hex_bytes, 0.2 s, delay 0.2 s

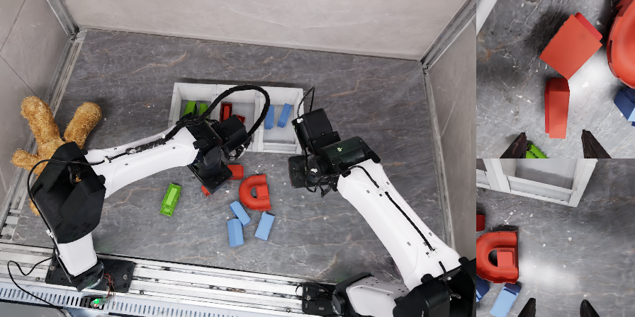R 169 735 279, -2 96 27, 99 -2 12, 39. L -55 809 290, 1 100 2, 65 1 -76, 48. Camera 878, 1 92 39, 100 -2 0

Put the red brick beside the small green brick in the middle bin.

8037FF8088077FA8039718058087FB7FB8067F57EF
